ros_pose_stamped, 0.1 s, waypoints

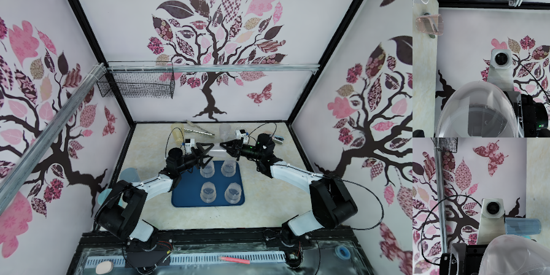R 340 -26 261, 34 94 -5, -1 -5 -100, 7. L 326 29 233, 47 -88 -2, 2 -1 100, 82. Camera -132 69 878, 64 -2 -76, -3 -100 1
right_pose: {position: {x: 0.3399, y: -0.0256, z: 0.2611}, orientation: {x: -0.714, y: 0.123, z: -0.118, w: 0.679}}
right_gripper: {position: 0.0073}
left_pose: {position: {x: 0.3264, y: 0.0294, z: 0.2333}, orientation: {x: 0.692, y: 0.177, z: 0.167, w: 0.680}}
left_gripper: {position: 0.0818}

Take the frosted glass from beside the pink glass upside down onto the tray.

right_pose: {position: {x: 0.3406, y: -0.0259, z: 0.2613}, orientation: {x: -0.714, y: 0.124, z: -0.121, w: 0.678}}
right_gripper: {position: 0.0000}
left_pose: {position: {x: 0.3294, y: 0.0287, z: 0.2296}, orientation: {x: 0.688, y: 0.180, z: 0.171, w: 0.682}}
left_gripper: {position: 0.0825}
